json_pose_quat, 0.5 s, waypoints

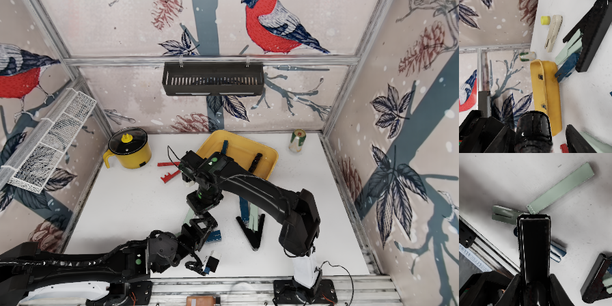R 212 39 174, -5 27 -96, 61 -75 -25, 26. L 161 8 166, 66 -71 -26, -17 20 -97, 53. Camera -128 -54 869, 65 -1 -76, -1 -100 0
{"right": {"position": [0.212, 0.039, 0.174], "rotation": [0.139, -0.935, -0.325, -0.020], "gripper": 0.026}, "left": {"position": [0.161, 0.008, 0.166], "rotation": [0.227, -0.286, 0.740, -0.565], "gripper": 0.053}}

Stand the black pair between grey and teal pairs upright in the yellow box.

{"right": {"position": [0.268, -0.016, 0.180], "rotation": [0.106, -0.966, -0.233, -0.026], "gripper": 0.006}, "left": {"position": [0.139, 0.042, 0.195], "rotation": [0.194, -0.365, 0.699, -0.584]}}
